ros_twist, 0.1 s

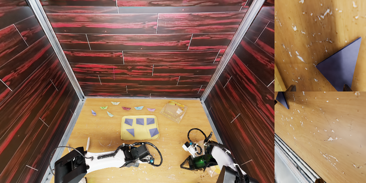R 138 -245 83, -5 72 -69, 10 -68 -72, 0. L 204 24 41, 42 -12 -90, -89 16 -43, 49. Camera -57 -1 888, 70 4 -71, 4 -100 -1

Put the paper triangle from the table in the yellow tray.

right_twist: {linear: {x: 0.000, y: 0.000, z: 0.000}, angular: {x: 0.00, y: 0.00, z: 0.00}}
right_gripper: {position: 0.000}
left_twist: {linear: {x: 0.007, y: -0.003, z: -0.010}, angular: {x: 0.22, y: 0.61, z: 0.02}}
left_gripper: {position: 0.057}
